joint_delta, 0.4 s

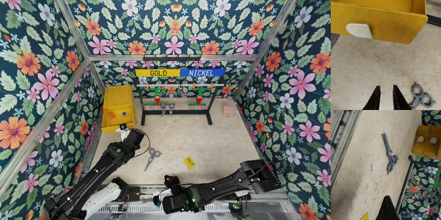R joints 102 92 49 -18 51 -37, 61 55 102, 69 46 -56, 46 33 83, 0. L joints -34 52 49 -56 -33 -44, 230 263 186, 65 23 -73, 33 -94 0, 16. Camera -117 68 886, 63 -1 -77, -1 -100 0

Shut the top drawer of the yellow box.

L659433461601609718499
